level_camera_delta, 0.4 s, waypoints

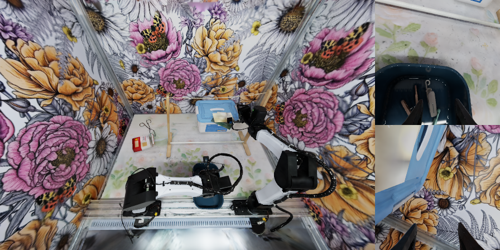R 354 527 596, -12 21 97, -39 -91 15, 52. L 130 695 235, 18 71 68, 97 -25 0, 41. Camera 795, 0 76 65, 100 0 0

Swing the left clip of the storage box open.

R494501514494520533500 L494460560506500507501
